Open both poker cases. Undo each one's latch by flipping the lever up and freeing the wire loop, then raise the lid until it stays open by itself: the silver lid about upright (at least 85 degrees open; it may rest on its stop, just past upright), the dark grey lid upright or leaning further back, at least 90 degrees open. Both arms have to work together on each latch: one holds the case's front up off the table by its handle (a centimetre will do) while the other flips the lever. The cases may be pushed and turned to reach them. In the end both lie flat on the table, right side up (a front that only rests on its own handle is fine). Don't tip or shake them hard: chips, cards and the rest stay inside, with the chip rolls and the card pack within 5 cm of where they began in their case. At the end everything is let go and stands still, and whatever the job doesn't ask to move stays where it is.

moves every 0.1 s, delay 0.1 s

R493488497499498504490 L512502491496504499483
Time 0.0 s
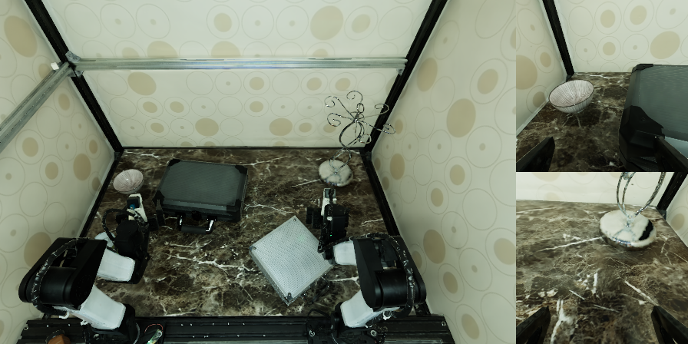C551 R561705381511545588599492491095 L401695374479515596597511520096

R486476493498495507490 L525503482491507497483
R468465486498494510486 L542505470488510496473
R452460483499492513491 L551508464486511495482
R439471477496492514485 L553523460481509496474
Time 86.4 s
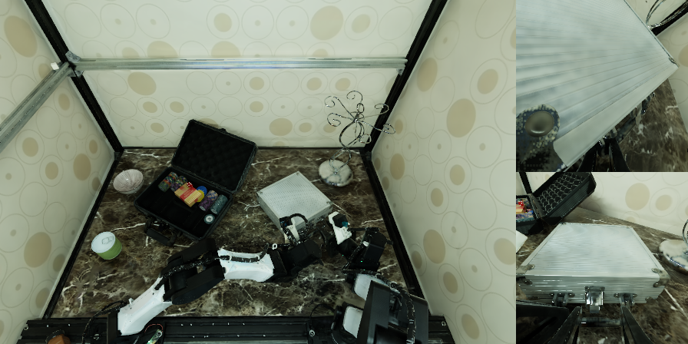C551 R553699357452534581586496552037 L541716354538550577582442497012

R498521495487499500500 L491531490494501498490
R497516499493499500500 L490531489494501499490
R497513503496499500500 L490528490495500499490
R498506504 L491524491495500500514
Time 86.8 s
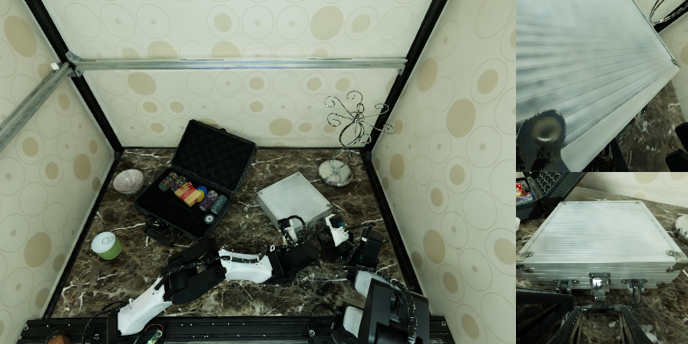C551 R552706356451543576585503552037 L540718353540551576581441497012

R500500504 L492522492495500500512
R501496503 L492520492495500500510
R501497502 L493519493496500500500
R501498502 L493519493496500500500
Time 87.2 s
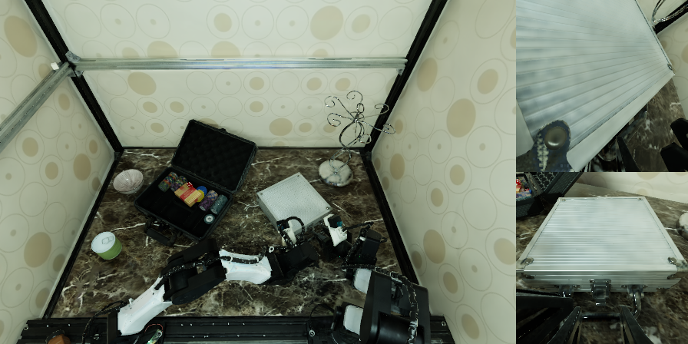C551 R552706356452543576585502553037 L540719353540550576579439498024

R501498501 L494518493496500502500
R499503503500500500495 L493511487497501504500
R498508505500500500495 L491504481498501507500
R498509506500500500494 L489497477498501508500
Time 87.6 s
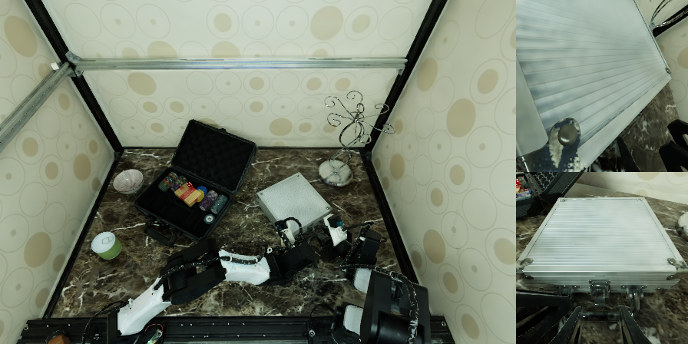C551 R552707357451543576585502553032 L539717352541549577577436499024

R499507504500501500494 L490495472499501510500
R500501503502501499494 L482505471497502512508
R500500501501501500494 L473516472496501514508
R500502499500501500494 L461520473495501515513
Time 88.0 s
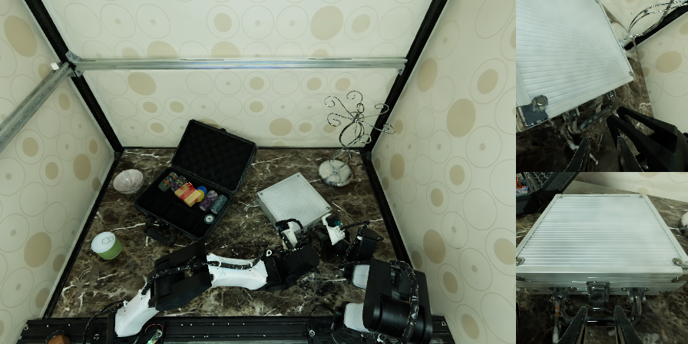C551 R551708359452542577585501553025 L539704345544544578574433496031

R500504498499500501495 L456515473495500515508
R499504497 L453508472495501514512
R499505497 L454502473496501512508
R499503497 L452503475496501512508
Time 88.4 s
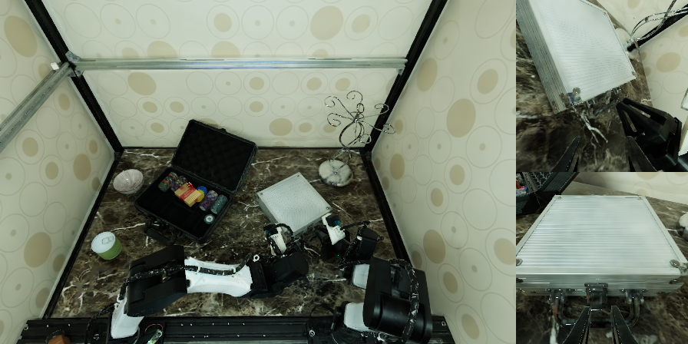C551 R552709359452542577585501553020 L528697339543545578575434497047

R499502498 L452506476496501513500
L457513479496501515500
L463518482496501515500
L474527487495502516500
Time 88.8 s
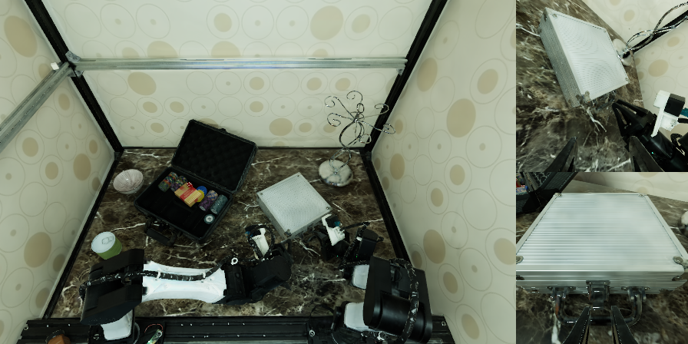C551 R551709358452543577585501553020 L517687334544543579573432497050

L481535491495502516500
L486539493495502516500
L488539493495502516500
L489538493496502516500
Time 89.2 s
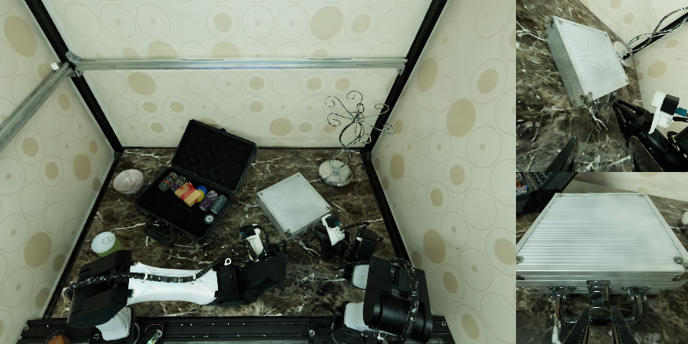C551 R551709358452543577585501553020 L515687333543544579574433498050

L490536493496502515500
L491534494496502514500
L493531495496502512500
L495524496497502509500
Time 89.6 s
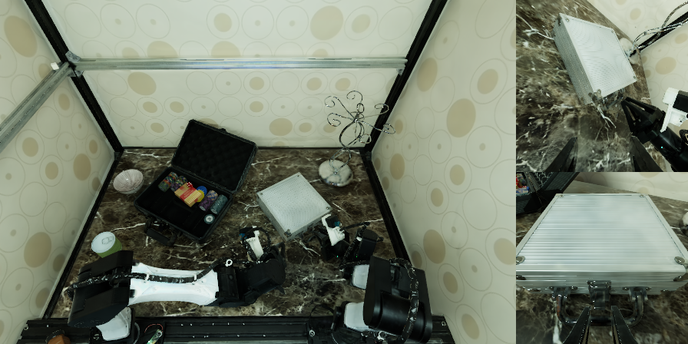C551 R551709358451542576585502553020 L513692332540549578579439499050

L497514497498501505500
L500504498
L501499499
L502498500
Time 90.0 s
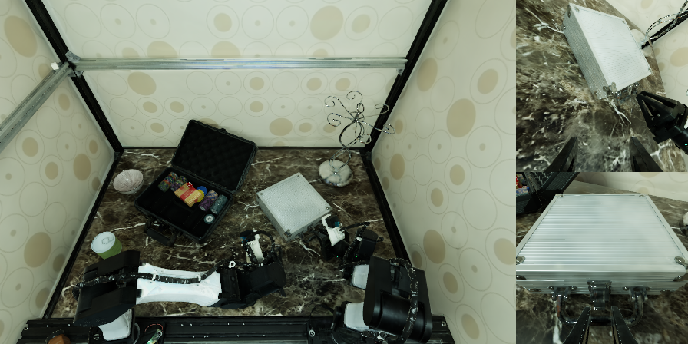C551 R551709358451542576585502553020 L512696331537553576582443499050

L502498501
L502498501
L502498501
L502498501
L502498501
L502497501
L502497501
L502497501
L501497501
L501497501
L501498501
L501498501
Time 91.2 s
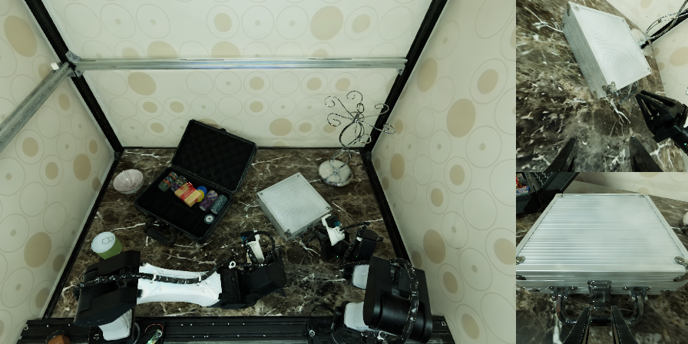C551 R551709358451542576585502553020 L512696331538553576582443499050

hold
R498501503501501501500
R495502505503502502500
R494502508505502503500
R495499511507502502500
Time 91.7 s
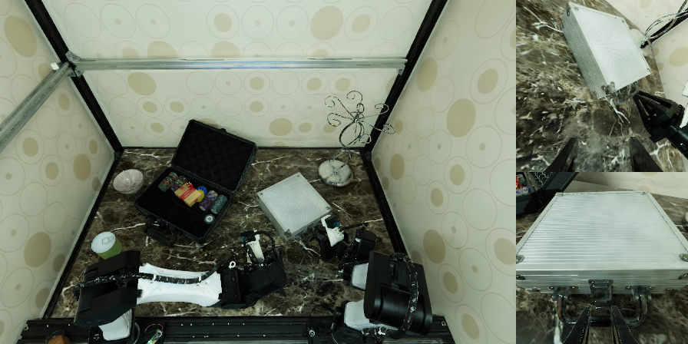C551 R549712358450542576585505553020 L512696331538552576582442499050

R498493516509502501500
R499490517510502500500
R499490516509502500500
R499491515508502499500
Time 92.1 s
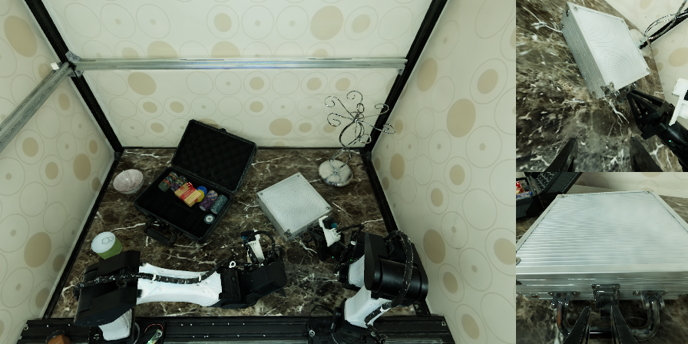C551 R548713360449537577584506553020 L512696331538552576582442499050

R500491513507503499500
R500492512506503499500
R501493511504503499500
R502494510503502498500
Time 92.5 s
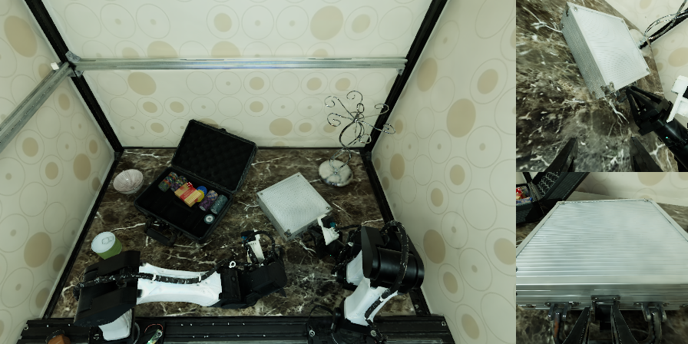C551 R547712362449534579585504553020 L512696331538552576582442499050

R502495509502502498500
R502495509502502498500
R502496508502502498500
R502496507
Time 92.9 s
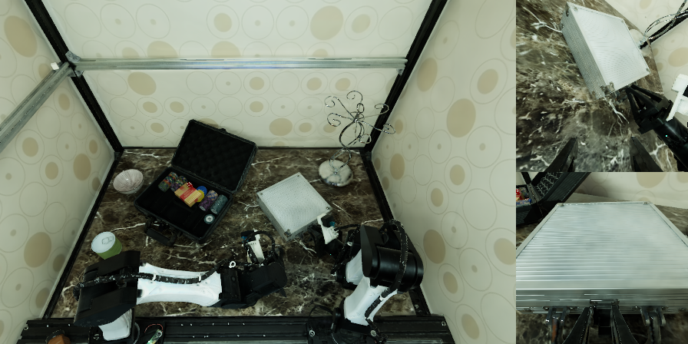C551 R547711362449534579585504553020 L512696331538552576582442499050

R502496507502502499495
R502496507502502499495
R501497506502501499495
R501498504501501499495
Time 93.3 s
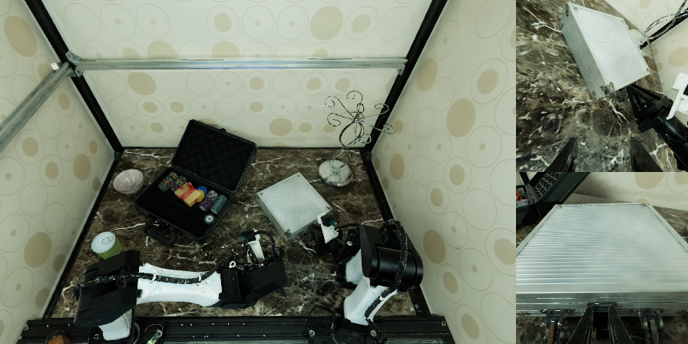C551 R547711364450533580585502552015 L512696331538552576582442499050

R501499502501500499495
R501500501500500500495
R501500501500500500495
R501500501500500500495
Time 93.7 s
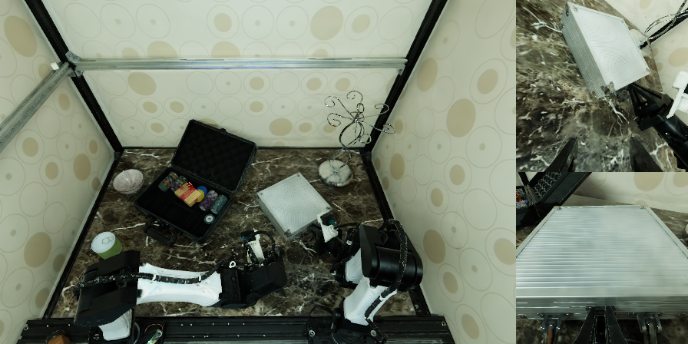C551 R547711364451533580586502552009 L512696331538552576582442499050

R501500501500500500495
R501500501500500500495
R501497501500500499508
R501494501
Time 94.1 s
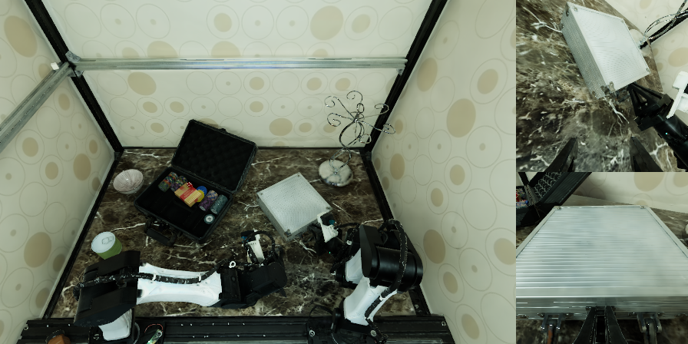C551 R547711364451533580586502552009 L512696331538552576582442499050

R500491501499500499500
R500487501
R500487501499501499500
R500487501
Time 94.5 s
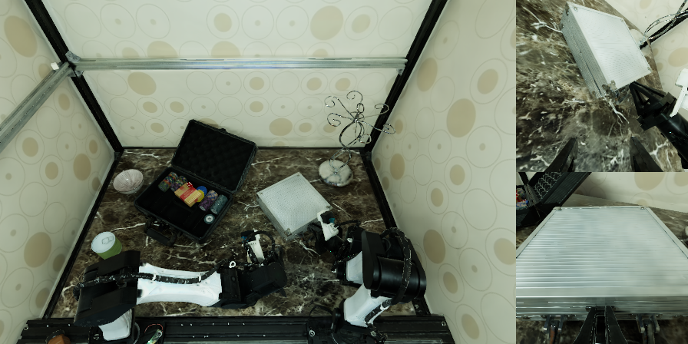C551 R547708364451535580586502552009 L512696331538552576582442499050

R500491501
R500494501
R501496501
R501496501
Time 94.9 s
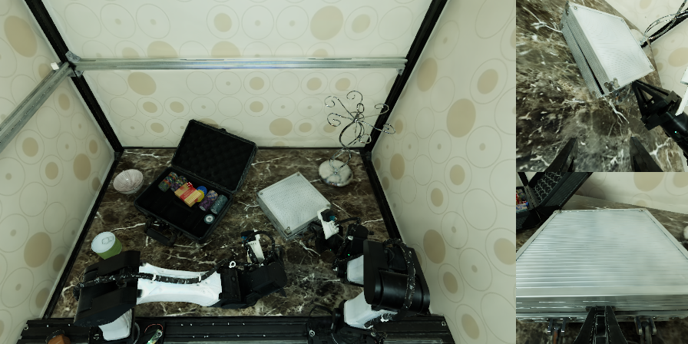C551 R547707364451536579586503552009 L512696331538552576582442499050

R501496501
R501496501
R501496501
R500496501
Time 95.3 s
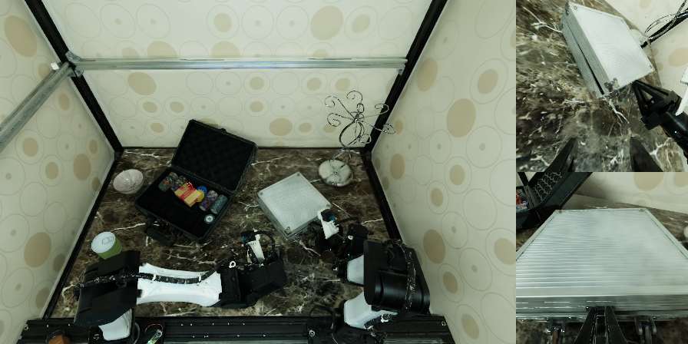C551 R547707364451536579586503552009 L512696331538552576582442499050

R500497501
R501497501
R500498500
R500498500
R500498500
R500498500
R500498500
R500498500
R500498500
hold
R500492501500500499500
R499486502499500499500
